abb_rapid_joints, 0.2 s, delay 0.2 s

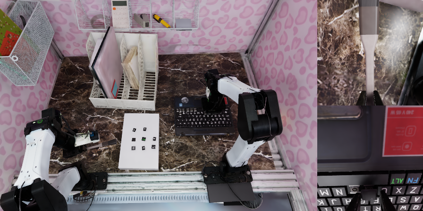R joints 6 98 61 -53 2 8, 285 -278 46, -2 -3 -100, -3 -100 3, 25. L joints 17 55 38 -74 15 96, 121 293 92, 4 -26 -96, -98 -20 2, 10. Camera -137 -27 875, 50 0 -87, -4 -100 -2
T_ROB_R: MoveAbsJ [5.9,97.9,60.8,-53.1,1.6,8.1], vmax, fine, tool0;
T_ROB_R: g_MoveTo 25.0;
T_ROB_L: MoveAbsJ [17.2,55.2,37.8,-74.5,15.3,95.7], vmax, fine, tool0;
T_ROB_L: g_MoveTo 9.7;

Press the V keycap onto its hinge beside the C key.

T_ROB_R: MoveAbsJ [5.8,95.9,64.7,-58.4,1.7,8.2], vmax, fine, tool0;
T_ROB_R: g_MoveTo 0.0;
T_ROB_L: g_MoveTo 0.0;
